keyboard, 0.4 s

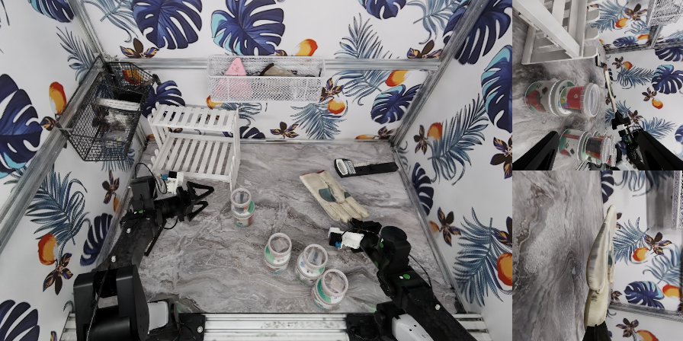R 299 752 401, -26 34 90, 12 -92 38, 0. L -150 695 445, 82 30 49, 33 -94 2, 78. Camera 892, 0 78 62, 100 0 0

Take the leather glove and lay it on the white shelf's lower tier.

R> a35 r21 w10 i4 q16 x1 L> d29 r21 w3 k2 e6 l12 x1
